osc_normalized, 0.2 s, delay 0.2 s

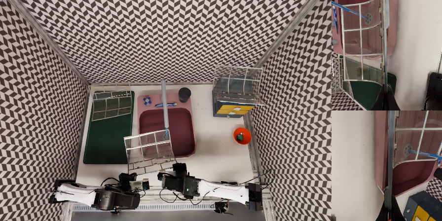R 131 -34 168, 53 11 -84, 83 12 54, 1. L 86 194 192, 53 -29 -79, -84 -9 -53, 1. Camera 89 27 1150, 35 0 -94, -1 -100 0

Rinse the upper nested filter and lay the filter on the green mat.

[-0.002, 0.000, -0.002, 0.000, 0.000, 0.000, 1.00, -0.003, -0.004, 0.000, 0.000, 0.000, 0.000, 1.00]
